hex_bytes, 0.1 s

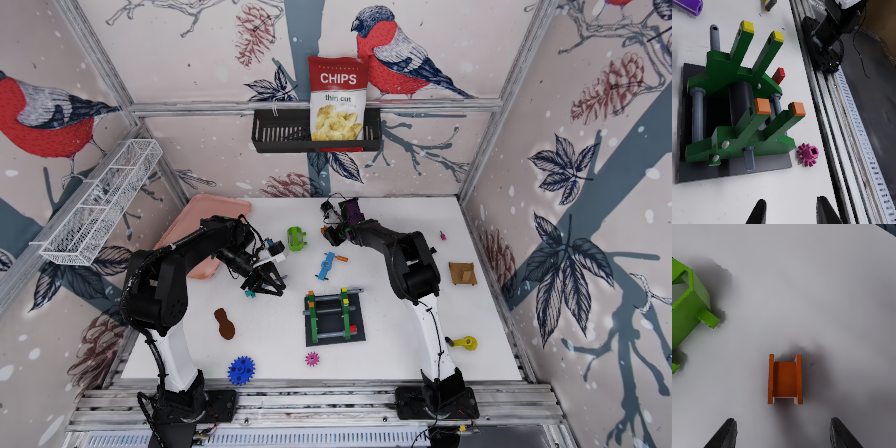R -26 837 666, -48 70 52, 73 -1 69, 47. L -160 722 378, 79 48 -38, -13 -48 -87, 28. Camera 881, -1 77 64, 100 1 0

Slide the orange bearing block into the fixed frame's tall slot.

7EF80984A800801809826800800800800800800B71
